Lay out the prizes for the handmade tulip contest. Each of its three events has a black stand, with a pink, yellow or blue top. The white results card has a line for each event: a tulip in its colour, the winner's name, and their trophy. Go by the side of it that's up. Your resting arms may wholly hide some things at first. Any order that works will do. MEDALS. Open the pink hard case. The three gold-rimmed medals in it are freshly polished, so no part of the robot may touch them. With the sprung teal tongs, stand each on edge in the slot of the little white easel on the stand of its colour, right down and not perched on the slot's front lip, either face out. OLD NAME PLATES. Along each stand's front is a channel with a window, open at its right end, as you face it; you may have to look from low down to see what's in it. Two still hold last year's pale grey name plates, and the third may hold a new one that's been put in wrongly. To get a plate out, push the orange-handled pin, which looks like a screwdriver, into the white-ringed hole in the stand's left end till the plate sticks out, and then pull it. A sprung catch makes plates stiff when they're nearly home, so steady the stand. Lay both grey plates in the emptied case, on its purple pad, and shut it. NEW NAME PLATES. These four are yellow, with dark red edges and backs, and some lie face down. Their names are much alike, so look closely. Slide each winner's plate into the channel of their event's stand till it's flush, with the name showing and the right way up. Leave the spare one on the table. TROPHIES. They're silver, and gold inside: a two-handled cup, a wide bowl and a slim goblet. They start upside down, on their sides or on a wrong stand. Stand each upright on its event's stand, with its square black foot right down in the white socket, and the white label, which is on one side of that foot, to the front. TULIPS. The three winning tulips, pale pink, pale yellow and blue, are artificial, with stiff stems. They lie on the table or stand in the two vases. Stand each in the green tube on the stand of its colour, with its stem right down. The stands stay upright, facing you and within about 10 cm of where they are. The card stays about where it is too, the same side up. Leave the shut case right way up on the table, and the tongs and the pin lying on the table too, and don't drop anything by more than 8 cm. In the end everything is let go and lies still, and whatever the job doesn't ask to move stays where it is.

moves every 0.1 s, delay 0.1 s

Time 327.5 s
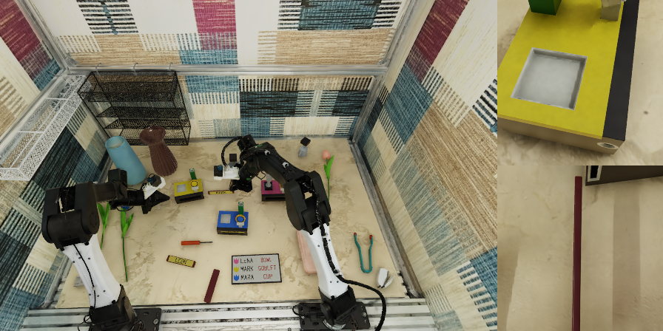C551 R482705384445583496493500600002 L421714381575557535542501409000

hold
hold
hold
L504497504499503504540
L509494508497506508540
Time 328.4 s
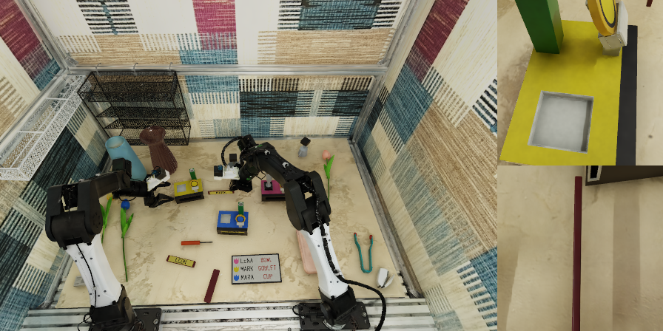C551 R482705384445583496493500600002 L425707385573561529534505406074

L509509505490509516510
L508512503489509516500
L504514499490506513500
L500516496492503509500
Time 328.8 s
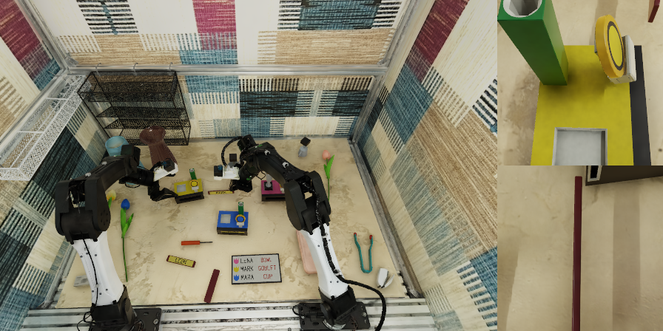C551 R482705384445583496493500600002 L429703390568570521524506403092

L497518494493501506500
L496517496494500505500
L497521499496500504500
L497525500496500504500
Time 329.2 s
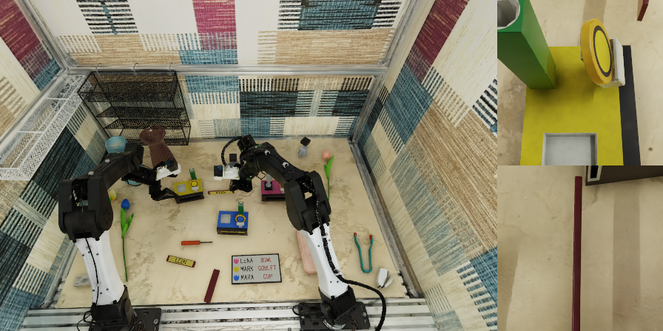C551 R482705384445583496493500600002 L430704388566573517521503402092

L498527501497500503500
L498526502498500503500
L499526501
L499527501
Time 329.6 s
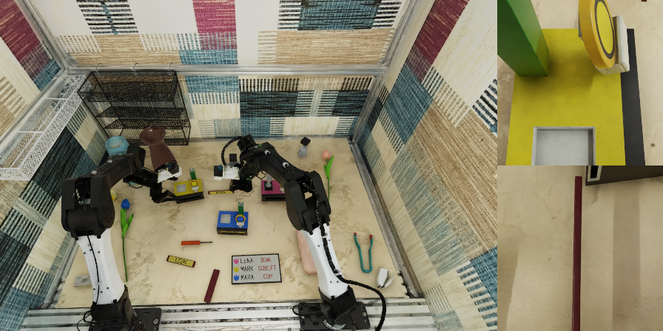C551 R482705384445583496493500600002 L430708388565575515522500402092

L499523501
L499519501
L500514501500500502494
L500513501500500502494
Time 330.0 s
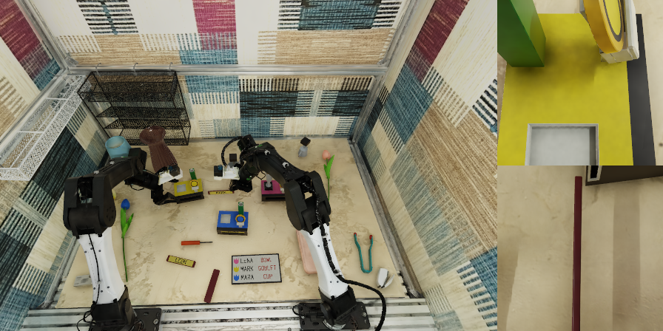C551 R482705384445583496493500600002 L429712388565575515522500402090

L500512500499500502488
L500511501499500502488
L499510500499500502488
L499508500499500501488
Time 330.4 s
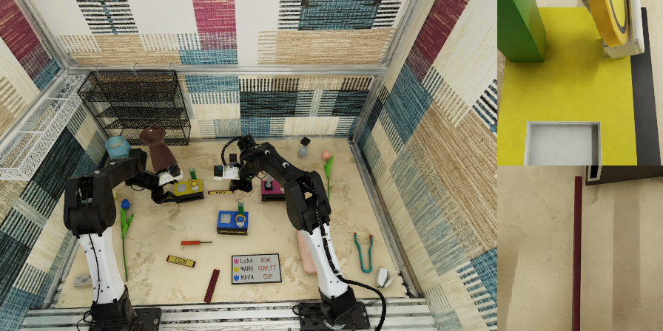C551 R482705384445583496493500600002 L429713388564575515522501402077

L499508500499500501494
L499508500499500501494
L497507497499502501494
L494507495499505501504
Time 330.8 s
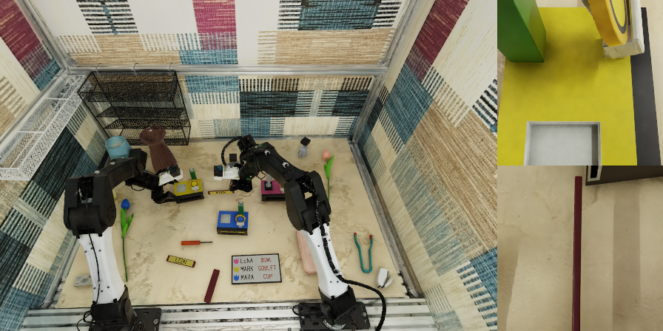C551 R482705384445583496493500600002 L429713388564575515522501402077

L494507492499508502500
L494507489499510502500
L493508487498510502500
L491508486498510503500
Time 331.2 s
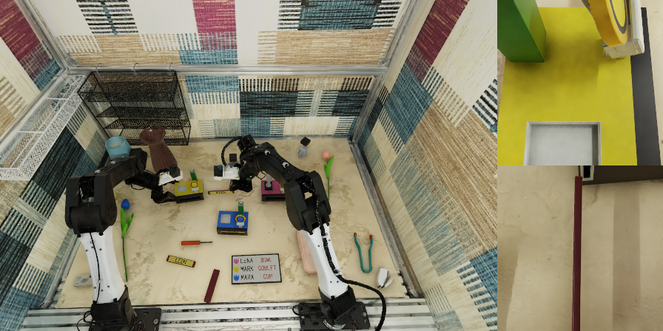C551 R482705384445583496493500600002 L430713388566574512516502401077

L490508486497507503500
L490508487496505503500
L490508487495503503500
L489509487494501503500
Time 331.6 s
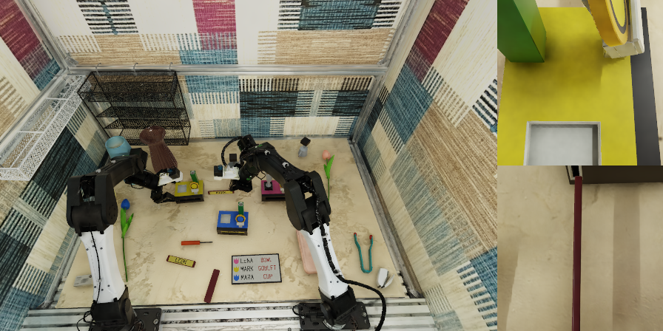C551 R482705384445583496493500600002 L430712388567573510509505401077

L489509488494501504516
L489509488494500504516
L492505490495500502511
L501493496
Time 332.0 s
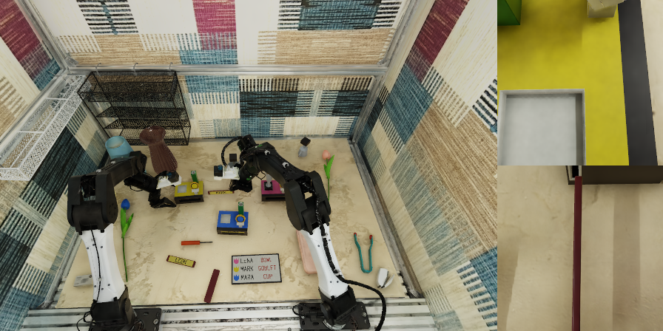C551 R482705384445583496493500600002 L426717385563577506508501400092

L506488500
L507488501
L506481502
L506474502502500498500
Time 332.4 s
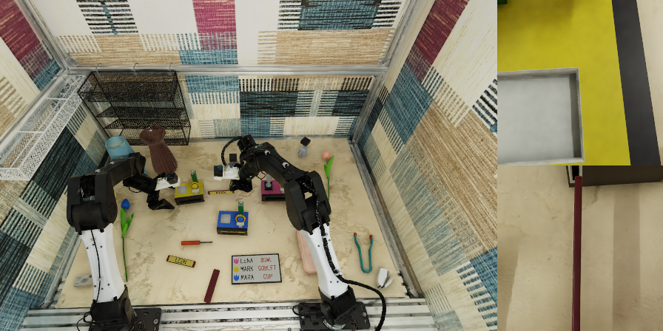C551 R482705384445583496493500600002 L425718384563578504508499400092

L504468503502500498500
L504463506504499498500
L503468508505499498500
L503475508505500498500
